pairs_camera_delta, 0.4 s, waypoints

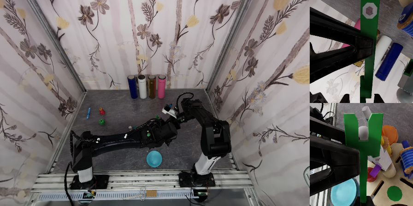R 60 139 800, -85 45 27, 8 -40 91, 5. L 22 102 768, 7 -41 91, -84 47 28, 27. Camera 877, 0 -64 -77

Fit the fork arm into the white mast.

R: position x=+0 y=+0 z=+0 rotation rx=+0.1 ry=+0.0 rz=+0.0 grip=-5 | L: position x=+1 y=+4 z=+10 rotation rx=+0.0 ry=+0.0 rz=+0.4 grip=+1
